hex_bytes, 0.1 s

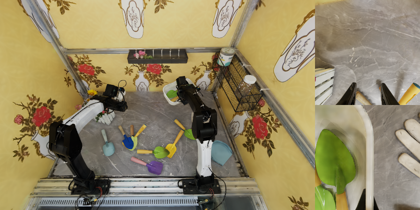R 189 721 658, 24 84 49, 47 34 -82, 3. L -243 701 573, 22 84 50, 96 -8 -28, 35. Camera 862, -1 77 64, 100 2 0

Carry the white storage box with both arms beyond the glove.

83E7C08A87A384A8EFFFF77B6CC7DB8227E17FF994
